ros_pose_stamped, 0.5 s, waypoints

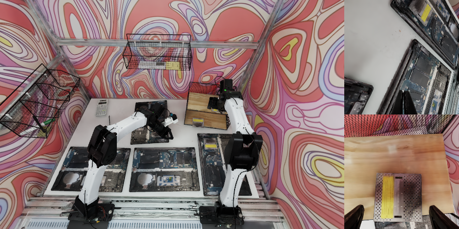R 517 -341 195, 54 -12 -84, -22 -98 0, 92. L 366 -61 89, -14 -65 -74, -72 -44 53, 0. Camera -85 -71 846, 64 1 -77, 2 -100 1
right_pose: {position: {x: 0.5174, y: -0.3414, z: 0.1955}, orientation: {x: 0.952, y: -0.105, z: 0.285, w: 0.032}}
right_gripper: {position: 0.0925}
left_pose: {position: {x: 0.3662, y: -0.0613, z: 0.0893}, orientation: {x: 0.846, y: -0.395, z: 0.079, w: 0.350}}
left_gripper: {position: 0.0000}

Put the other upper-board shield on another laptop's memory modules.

right_pose: {position: {x: 0.5248, y: -0.3440, z: 0.1810}, orientation: {x: 0.950, y: -0.105, z: 0.292, w: 0.030}}
right_gripper: {position: 0.0940}
left_pose: {position: {x: 0.3659, y: -0.0611, z: 0.0885}, orientation: {x: 0.846, y: -0.395, z: 0.078, w: 0.350}}
